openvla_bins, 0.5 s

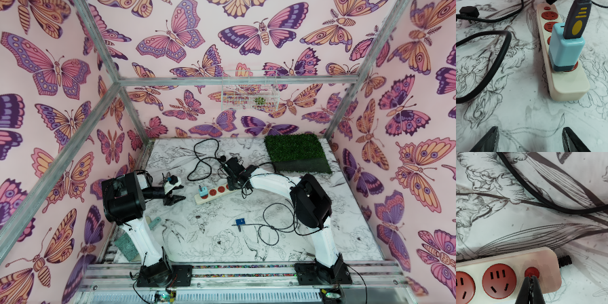R 41 155 949, -10 22 97, 98 -16 13, 0. L -226 200 933, 82 11 56, 32 72 -62, 57. Camera 871, 0 -66 -75

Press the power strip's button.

129 129 133 128 128 128 0 128 128 128 128 128 128 160
